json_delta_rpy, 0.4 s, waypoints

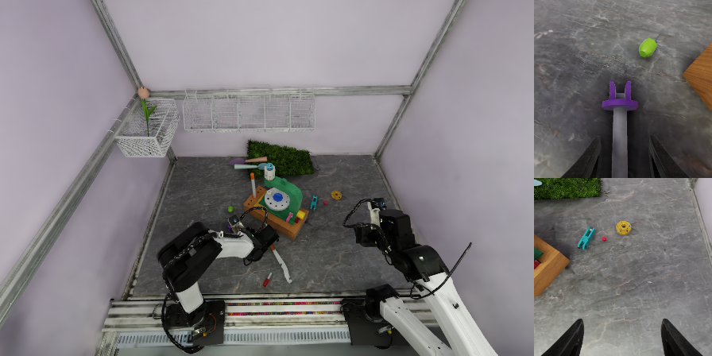R 220 -283 201, 71 -1 -70, -1 -100 1, 66. L 280 174 32, 66 42 -62, 55 -83 2, 40. Camera -113 59 888, 63 -1 -78, -2 -100 0

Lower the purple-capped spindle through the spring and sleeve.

{"right": {"position": {"x": -0.1, "y": 0.5, "z": -0.2}, "rotation": {"roll": 0.3, "pitch": 0.0, "yaw": 0.5}, "grip": 0.73}, "left": {"position": {"x": 6.4, "y": 5.7, "z": -14.0}, "rotation": {"roll": 0.1, "pitch": 0.6, "yaw": 0.0}}}
